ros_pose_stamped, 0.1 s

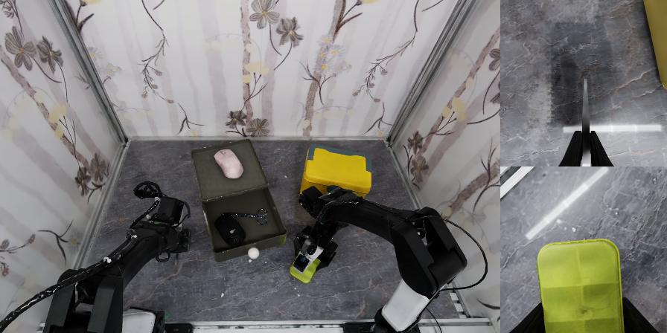R 199 -126 46, -29 22 -93, 64 77 -1, 67. L 259 273 40, 33 0 -94, 0 -100 -1, 7. Camera -119 61 886, 63 -1 -78, -1 -100 1
right_pose: {position: {x: 0.1993, y: -0.1262, z: 0.0464}, orientation: {x: -0.335, y: -0.923, z: -0.057, w: 0.177}}
right_gripper: {position: 0.0670}
left_pose: {position: {x: 0.2588, y: 0.2734, z: 0.0403}, orientation: {x: -0.986, y: 0.003, z: -0.167, w: 0.002}}
left_gripper: {position: 0.0066}

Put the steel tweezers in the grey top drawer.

right_gripper: {position: 0.0508}
left_pose: {position: {x: 0.2480, y: 0.2746, z: 0.0446}, orientation: {x: -0.989, y: 0.008, z: -0.146, w: 0.006}}
left_gripper: {position: 0.0000}
